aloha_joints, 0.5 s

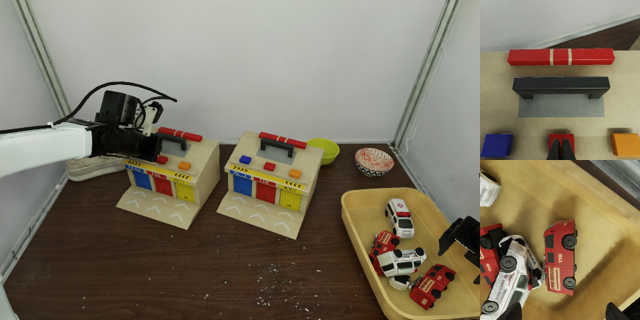R joints -12 57 47 -71 -3 41, 164 -427 127, 17 1 -99, -79 -60 -14, 65. L joints -19 103 79 -15 2 2, 484 224 180, 71 -29 -64, -38 -93 0, 0. Camera -177 16 669, 78 -1 -63, -1 -100 0
[-0.335, 1.802, 1.374, -0.264, 0.043, 0.040, 0.00, -0.209, 0.988, 0.815, -1.234, -0.055, 0.713, 0.73]

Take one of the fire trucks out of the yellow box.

[-0.337, 1.821, 1.279, -0.140, 0.038, 0.028, 0.00, -0.045, 1.066, 0.621, -0.966, 0.092, 0.763, 0.74]
